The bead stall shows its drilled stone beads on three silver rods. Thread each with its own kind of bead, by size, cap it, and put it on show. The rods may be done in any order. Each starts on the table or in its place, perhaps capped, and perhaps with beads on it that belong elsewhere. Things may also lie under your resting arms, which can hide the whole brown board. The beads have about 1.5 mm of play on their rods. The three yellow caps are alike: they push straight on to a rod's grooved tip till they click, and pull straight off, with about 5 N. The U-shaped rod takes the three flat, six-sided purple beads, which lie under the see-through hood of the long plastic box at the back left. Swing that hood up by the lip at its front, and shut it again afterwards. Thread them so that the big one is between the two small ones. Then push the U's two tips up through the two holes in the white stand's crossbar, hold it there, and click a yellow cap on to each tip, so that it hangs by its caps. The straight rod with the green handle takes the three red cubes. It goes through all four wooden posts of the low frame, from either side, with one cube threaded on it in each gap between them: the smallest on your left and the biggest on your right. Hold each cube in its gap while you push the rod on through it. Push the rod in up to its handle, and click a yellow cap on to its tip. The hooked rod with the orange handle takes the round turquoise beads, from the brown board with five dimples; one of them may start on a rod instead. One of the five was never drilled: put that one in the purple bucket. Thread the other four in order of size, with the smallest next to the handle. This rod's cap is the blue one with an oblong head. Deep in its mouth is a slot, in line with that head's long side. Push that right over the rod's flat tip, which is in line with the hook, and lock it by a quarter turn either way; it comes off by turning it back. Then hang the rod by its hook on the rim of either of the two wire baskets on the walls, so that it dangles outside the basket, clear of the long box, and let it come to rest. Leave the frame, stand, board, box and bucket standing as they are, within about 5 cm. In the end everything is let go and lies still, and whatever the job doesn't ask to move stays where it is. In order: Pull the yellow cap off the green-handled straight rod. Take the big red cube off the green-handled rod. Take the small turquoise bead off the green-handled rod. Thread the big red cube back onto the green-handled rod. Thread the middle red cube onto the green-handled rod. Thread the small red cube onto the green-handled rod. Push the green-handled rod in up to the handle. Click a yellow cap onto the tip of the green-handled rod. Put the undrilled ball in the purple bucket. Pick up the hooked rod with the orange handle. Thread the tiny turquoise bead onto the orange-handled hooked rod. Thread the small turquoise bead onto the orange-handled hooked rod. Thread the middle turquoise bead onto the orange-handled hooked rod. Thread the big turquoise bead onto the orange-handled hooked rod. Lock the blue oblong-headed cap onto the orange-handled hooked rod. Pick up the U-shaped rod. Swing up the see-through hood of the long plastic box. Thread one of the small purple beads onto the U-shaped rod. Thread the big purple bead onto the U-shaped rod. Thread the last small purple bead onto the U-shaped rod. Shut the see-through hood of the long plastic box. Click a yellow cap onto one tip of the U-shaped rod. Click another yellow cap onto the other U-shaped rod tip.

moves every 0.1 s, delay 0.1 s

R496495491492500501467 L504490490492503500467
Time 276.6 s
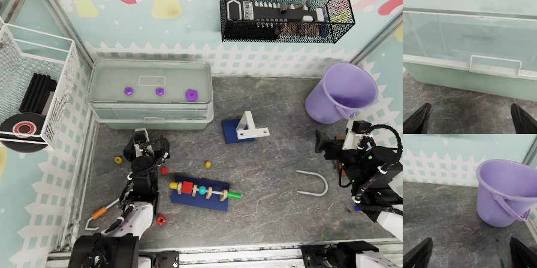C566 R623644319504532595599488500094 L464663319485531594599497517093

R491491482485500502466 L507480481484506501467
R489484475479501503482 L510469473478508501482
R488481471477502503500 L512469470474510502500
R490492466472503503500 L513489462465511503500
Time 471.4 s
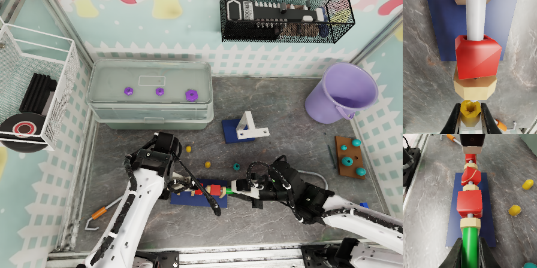C566 R535668272418556507507498600019 L479670277490599500492499400019

L503494497
L501494498
L500494498
L500494498
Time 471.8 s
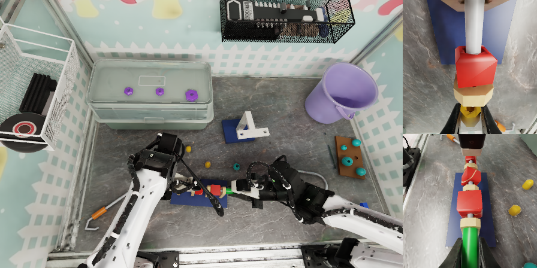C566 R535668272418556507507498600019 L480670277490599500492499400019

L500494498
L500494499
L500494500
L500495500
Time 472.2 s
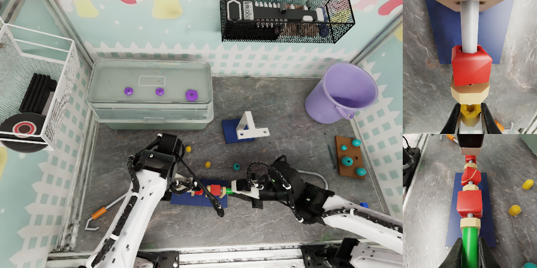C566 R535668272418556507507498600019 L480669276490599500493499400019

L500497501
L500498502
L501499502
L501499502
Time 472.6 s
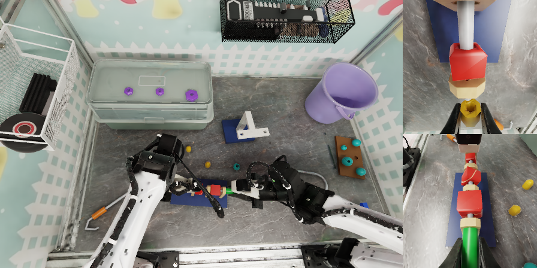C566 R535668272418556507507498600019 L480668276490599500493499400019

L501499502
L500499502
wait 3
L503501500500499499490
L506501500
L509501499
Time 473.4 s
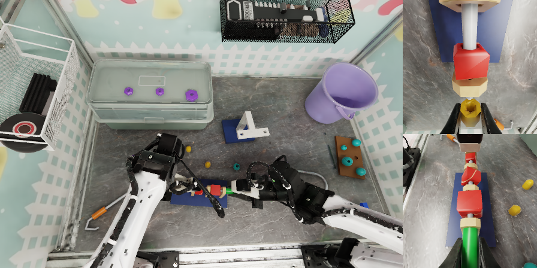C566 R535668272418556507507498600019 L480668276490599501493500400020

L508501499
L505501500
L503501500
L502501500
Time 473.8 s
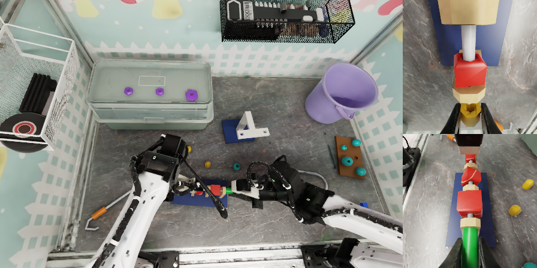C566 R535668272418556507507498600019 L482668276490599501493500400020

L502502500
L502502500
L502502500
L502502500
L502502500
L502501500
L501501500
hold
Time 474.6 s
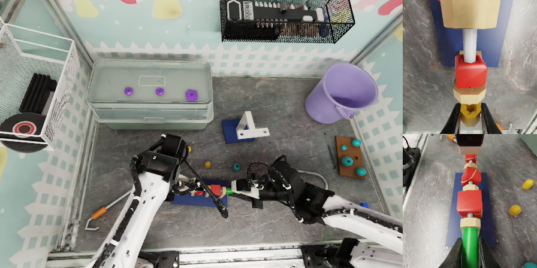C566 R535668272418556507507498600019 L482668276490600501494500400020

hold
hold
L503501501
L506501501
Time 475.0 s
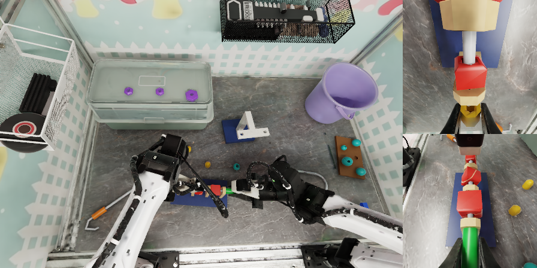C566 R535668272418556507507498600019 L483668276491600501494500400020

L508500500
L509499501
L507499501
L504499500
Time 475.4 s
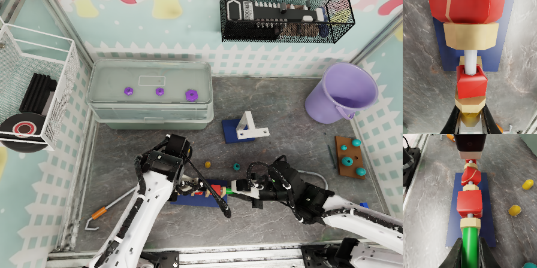C566 R535668272418556507507498600019 L485668276490600501493500400020

hold
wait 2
L502499499499500499490
L503499499
L505499499
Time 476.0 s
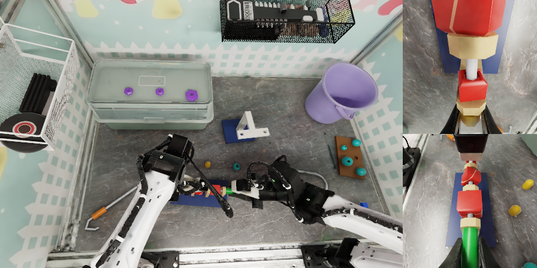C566 R535668272418556507507498600019 L486668276491600501493500400020

L506499499
L505499499
L505499500
L505499500
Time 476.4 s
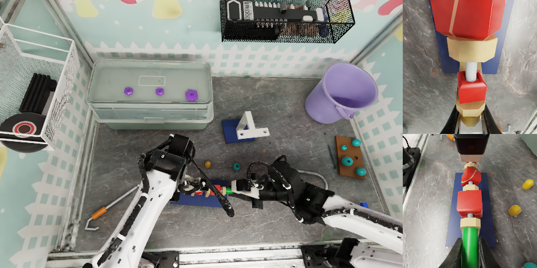C566 R535668272418556507507498600019 L486668276490600500494499400020

L505499500
L505499500
L505499500
L504499500
L504499500
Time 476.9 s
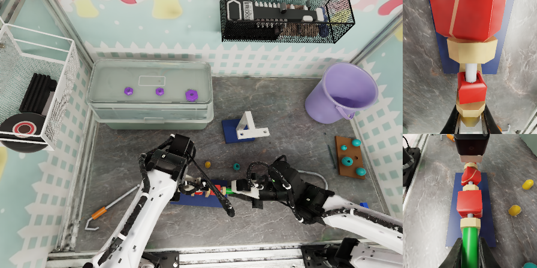C566 R535668272418556507507498600019 L486668276490599500494499400020

L504499500
L503500500
L503500500
L503500500
L503500500
L503500500
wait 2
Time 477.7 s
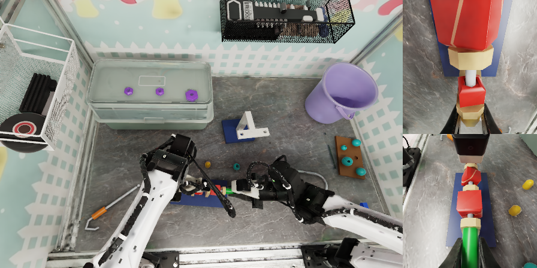C566 R535667272418556506507498600019 L487668276492600500493499400020

hold
R499499500500500501490 L500500501501500499490
R499498500 L501500501
R498497500501499502490 L502500501501500498490
R498497500 L504500502501500497490
R497496500 L505500502501500496490
R496495500501499503490 L506500502501500495490
R496494500502499503490 L507499502501500494490
R495493500502499503490 L508499503501501494490
R495493500502499503490 L508499503502501494490
R496493500502499503490 L508499503502501495490
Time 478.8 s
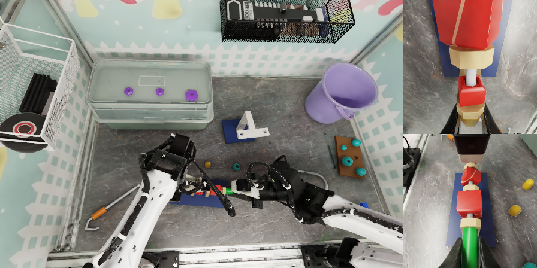C566 R535667272418556506507499600019 L487668276492600499494499400020

R495493500502499503490 L508499503502501495490
R495493500502499503490 L508499503502501495490
R496493500502499503490 L508499503502501495490
R496494501502499503490 L508499503502501495490
R496494501502499503490 L508499502502501495490
R496494500502499503490 L508499502502501495490
R495493501502499503490 L509499502502501494490
R495492501502498504490 L510499503502501494490
R495492501502498504490 L512499503502502493490
R494491501503498504490 L513499503502502492490
R494491501503498504490 L513499503502502493490
R494491501502498504490 L513499503502502493490
R494491501502498504490 L513499503502501493490
R494491501503498504490 L513499503502501493490
R494491501503498504490 L513499503502501493490
R494491501502498504490 L513499503502502493490
R494491501502498504490 L513499503502502493490
R494491501503498504490 L513499503502501493490
R495493501502499504490 L511499502502501494490
R496494501502499503490 L509499502501501495490
R497495501501499502490 L507499502501501496490
R498496501 L506500501501501497490
R499497501 L504500501501500498490
R500499502500500501490 L503500500501500500490
R501500502 L501500500
R502501502500501500490 L499500500501500502490
R502501501 L500500500501500502518
R502501502 L500500500501500502518
R502501502 L499500500501500501516
R502501502 L492500501501499504500
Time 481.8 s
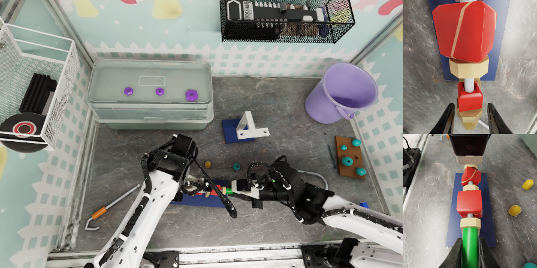C566 R535668272417556507507499600019 L490668275495600499492499400036

R502501502 L490500502501499505500
R502501502 L490500501501499505500
R502501501 L485491502501499505500
L482483502501499504500
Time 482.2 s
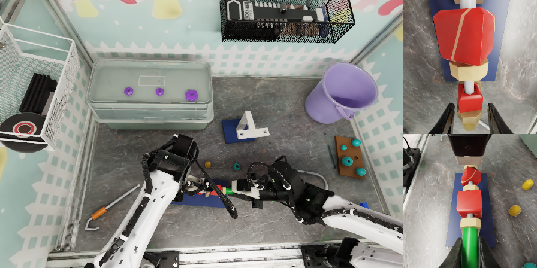C566 R535668272417556507507498600019 L490668276494600500492499400036

L475476501500499503500
L472476498
L472480494498502502500
L475485492497504502500
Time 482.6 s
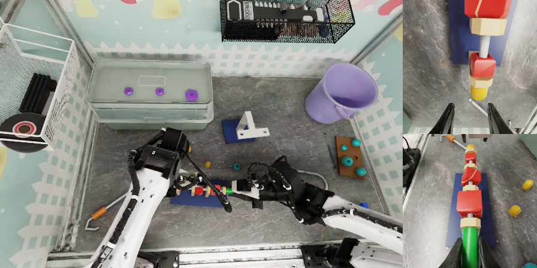C566 R535668272417556507507498600019 L483662278493600503497502400036

L480488492497504502500
L483490493497504502500
L486491494498504502500
L487492494498503502500
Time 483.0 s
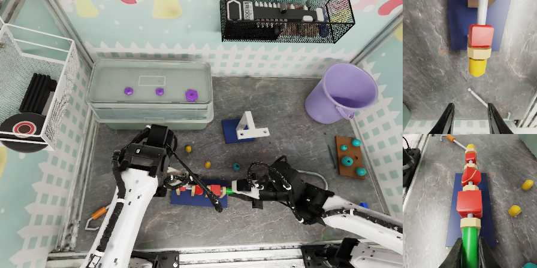C566 R535668272417556507507498600019 L477659278492600502496501400036

L488493495498503501500
L488493495498503501500
L489493495498503501500
L491494494498503501500
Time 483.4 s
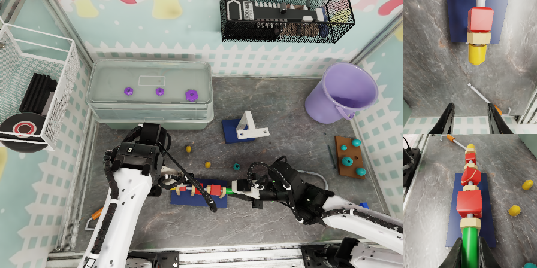C566 R535668272417556507507498600019 L474657278492600501496501400036

L494495494498502501500
L496496494
L497497495
L497497495
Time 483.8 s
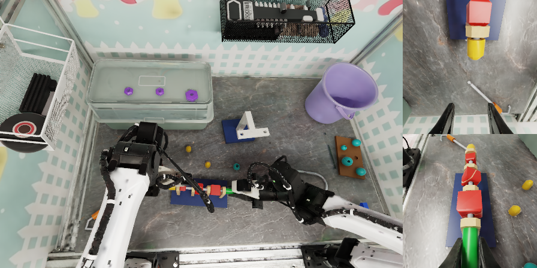C566 R535668272417556507507498600019 L473656278492600501495501400036

L497498495
L497498495
L498498497
L499499498
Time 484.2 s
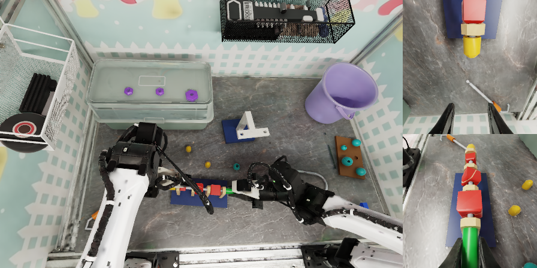C566 R535668272417556507507498600019 L473656277491600500494499400036

hold
hold
hold
R500501500499500500518
R500500500500500500518
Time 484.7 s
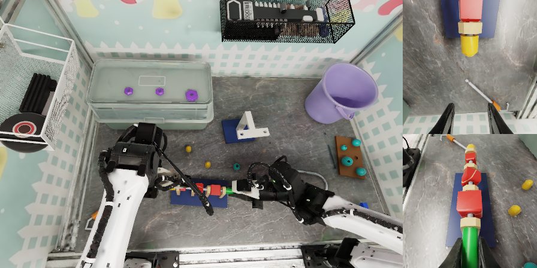C566 R535668272417556507507498600019 L473656277491600500493499400036

R500500500500499500516
hold
R499498501
R498498501
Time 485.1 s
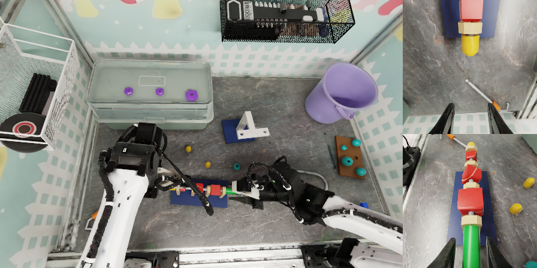C566 R535668272418557507507499600035 L473656277491600500493499400036

R511489500
R524481499
R531477498500504500500
R531481496499507499500
R526494493495513497500
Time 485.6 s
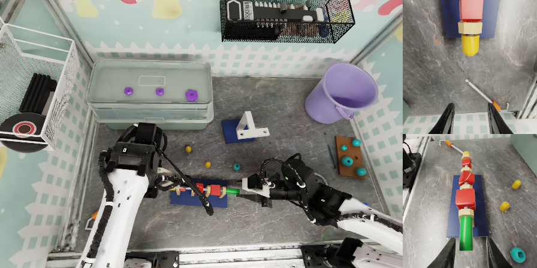C566 R542660273416554510510497599035 L473656277491600500493499400036

R525504495493519496500
R529508501492525496500
R533507506493528496500
R538505509493530497500
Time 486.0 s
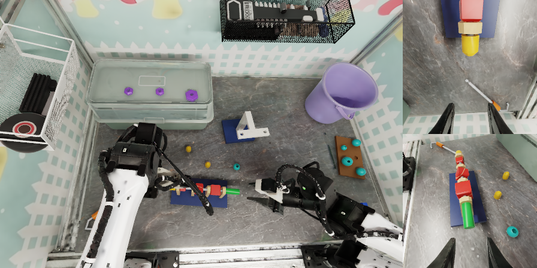C566 R550658271419555521526500597035 L473656277491600500493499400036

R543505510494531497500
R548507511493531496515
R552509511493531496515
R541511510494524496508
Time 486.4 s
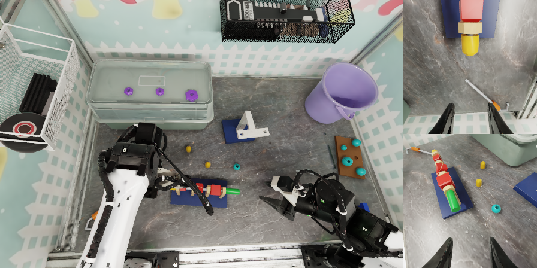C566 R562657272427556539550504587046 L473656277491600500493499400036

R541513507494522496500
R543513507494522496500
R541511506495520496500
R543510506495520496500
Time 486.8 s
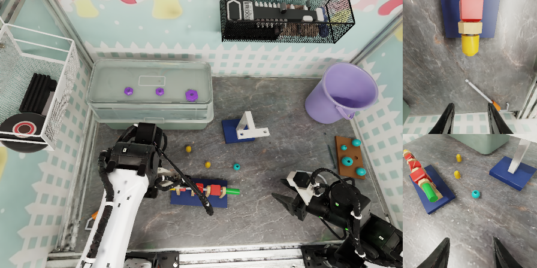C566 R574658274438559552567506574050 L473656277491600500493499400036

R545512505494520496500
R545513504494519496500
R546513502494519497500
R545512502494518497500
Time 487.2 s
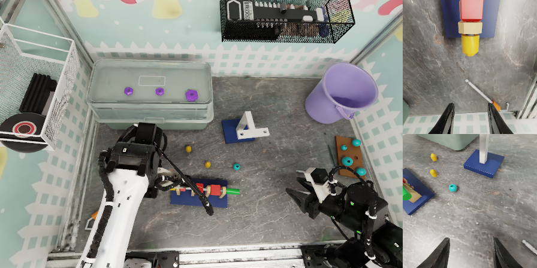C566 R587658276449560562580507559050 L473656277491600500493499400036

R544512502494517497500
R543513500494516497500
R542511500495515497500
R540510500495513497500
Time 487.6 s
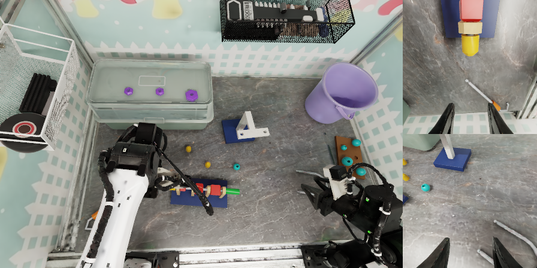C566 R602660278465563569592508539050 L473656277491600500493499400036

R540510500495513498500
R540509501496513498500
R536508501496512498500
R537508502496512498500
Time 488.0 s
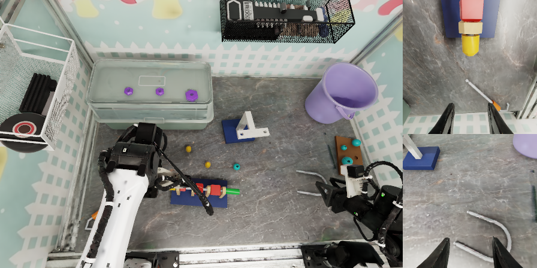C566 R617662279480566572598508520050 L473656277491600500493499400036

R538507503496513498500
R537505505497512498500
R538502507499513498500
R541498510500514497500
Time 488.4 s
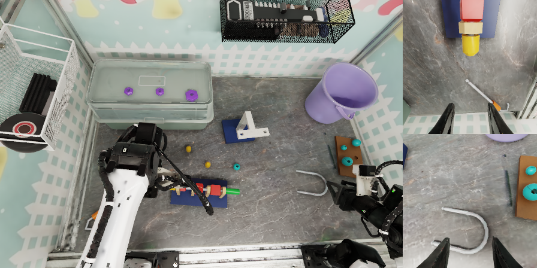C566 R628666278491571570600508504050 L473656277491600500493499400036

R537495511502513496500
R540494513502515496500
R545493513502518494500
R540492512502516494500
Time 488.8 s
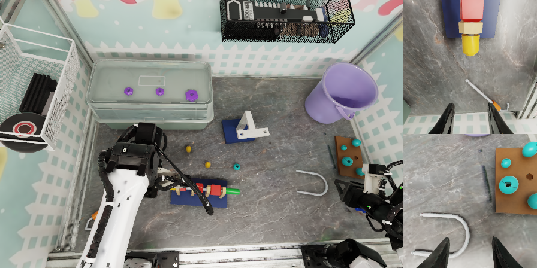C566 R638668279500573568599509490050 L473656277491600500493499400036

R542493512501519494500
R544494512501522495500
R538492510502519495500
R537493511501521495500
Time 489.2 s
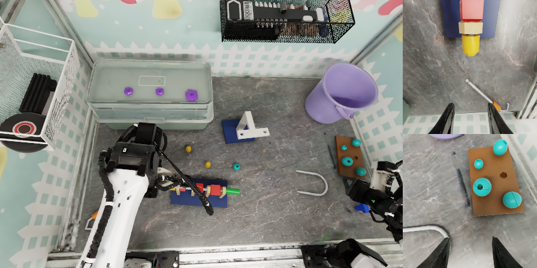C566 R649671281514576564596506471050 L473656277491600500493499400036

R536495510501523495500
R531493510501519495500
R530494510501522495500
R527494510501522495500
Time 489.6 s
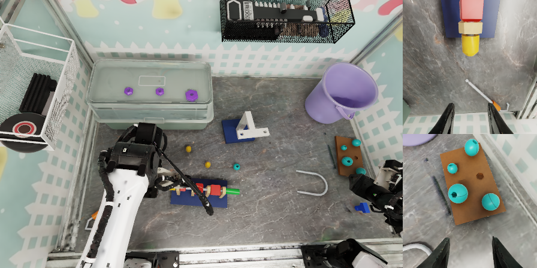C566 R657672282526577558589505454050 L473656277491600500493499400036

R524494509501520495500
R522496508501517495500
R520496508502513495500
R518497509502511495500
